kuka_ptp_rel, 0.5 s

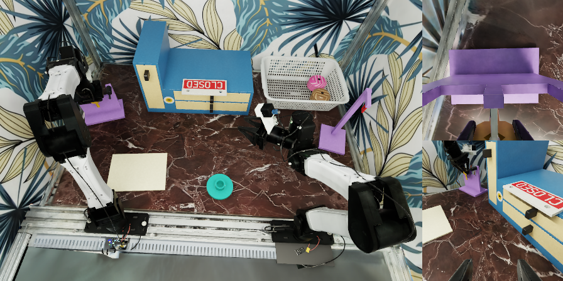R joints 16 69 27 28 -45 -11, 294 -98 191, 46 87 -18, 88 -47 0, 40. L joints 20 109 93 -52 1 1, 422 460 124, 33 13 -93, 32 -95 -1, 32. Camera -173 6 848, 52 0 -86, 4 -100 2

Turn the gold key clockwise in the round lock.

R: GRIP(40.0)
L: PTP_REL {A1 -0.12, A2 -0.11, A3 -0.06, A4 -0.07, A5 -0.05, A6 -0.12}
L: GRIP(0.0)
